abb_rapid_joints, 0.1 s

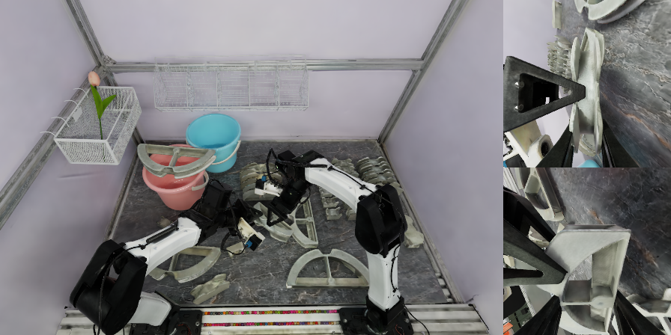R joints 32 118 100 -74 -35 -23, 278 -18 114, -33 47 -82, 70 -46 -55, 61. L joints -32 81 43 -3 29 105, 278 37 127, 31 -76 -57, -35 47 -81, 30. Camera -122 62 864, 64 -1 -77, -1 -100 0
T_ROB_R: MoveAbsJ [31.8,118.5,99.8,-74.0,-34.6,-22.7], vmax, fine, tool0;
T_ROB_R: g_MoveTo 60.9;
T_ROB_L: MoveAbsJ [-31.9,80.7,43.1,-2.9,28.9,105.1], vmax, fine, tool0;
T_ROB_L: g_MoveTo 30.4;

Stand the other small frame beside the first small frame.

T_ROB_R: MoveAbsJ [31.8,118.4,99.6,-73.8,-34.6,-22.7], vmax, fine, tool0;
T_ROB_R: g_MoveTo 86.7;
T_ROB_L: MoveAbsJ [-32.0,80.0,43.9,-0.8,30.0,105.2], vmax, fine, tool0;
T_ROB_L: g_MoveTo 0.0;
